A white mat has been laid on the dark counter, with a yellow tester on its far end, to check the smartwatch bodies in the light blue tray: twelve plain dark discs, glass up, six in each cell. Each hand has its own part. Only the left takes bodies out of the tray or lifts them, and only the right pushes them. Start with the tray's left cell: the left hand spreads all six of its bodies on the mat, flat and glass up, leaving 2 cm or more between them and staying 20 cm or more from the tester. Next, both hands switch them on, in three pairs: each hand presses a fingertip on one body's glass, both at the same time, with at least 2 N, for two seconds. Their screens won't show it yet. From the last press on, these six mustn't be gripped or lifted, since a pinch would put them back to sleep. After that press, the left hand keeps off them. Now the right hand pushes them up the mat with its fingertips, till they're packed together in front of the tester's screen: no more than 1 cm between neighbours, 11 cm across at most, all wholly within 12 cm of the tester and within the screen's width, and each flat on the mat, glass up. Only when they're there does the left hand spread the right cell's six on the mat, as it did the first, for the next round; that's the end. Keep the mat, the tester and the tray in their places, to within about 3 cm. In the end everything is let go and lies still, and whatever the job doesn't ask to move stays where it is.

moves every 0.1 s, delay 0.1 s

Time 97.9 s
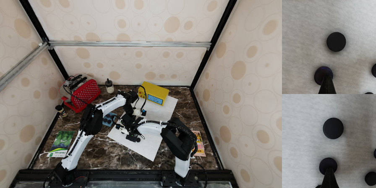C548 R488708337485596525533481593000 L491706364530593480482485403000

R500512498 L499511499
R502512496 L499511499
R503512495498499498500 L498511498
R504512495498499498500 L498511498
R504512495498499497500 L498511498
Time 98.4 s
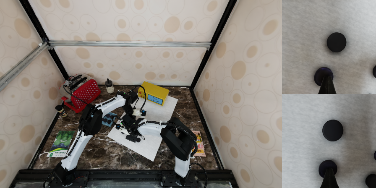C548 R487708338483595526533480592000 L491706364531593481482487403000

R504512495498499497500 L498511498
R504512495497499497500 L498511499
R504512495497499497500 L498510499
R504512495497499497500 L498510499
R504512495497500497500 L498510499
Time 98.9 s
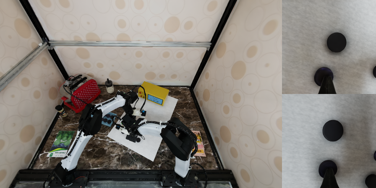C548 R487708338483595527532480592000 L491706364531593482482487403000

R504512495497500497500 L498510498
R504512495497500497500 L498509498
R504512495497500497500 L498509499
R504512495497500497500 L497509499
R504512495497500497500 L497509499
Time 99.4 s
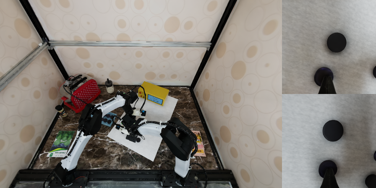C548 R487708338483595527532480592000 L491706364532593482482487403000

R504512495497500497500 L497510499
R504512495497500497500 L497510499
R504512495497500497500 L497509499
R504512495497500497500 L497510499
R504512495497500497500 L497509499
R504512495497500497500 L497510499
R504512495497500497500 L497509499
R504512495497500497500 L497510499
R504512495497500497500 L497509499
R504512495497500497500 L497509499
R504512495497500497500 L497510499
R504500495497500497500 L497498499
R504489495497500497500 L497487499
R504476495497500497500 L498475499
R504463495 L499463500
R509464494 L510469495
R515468492 L518482487
R526481487 L529498477497500503500
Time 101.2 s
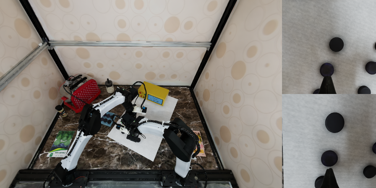C548 R490703336487596523531482593000 L493697366533593484482489402000

R536494483 L537509473497500504500
R527503488 L528516480497499504500
R512504496502499502500 L516518490498498503500
R498501503503499504500 L503514499500498502500
R494499505504499505500 L497511506501497502500
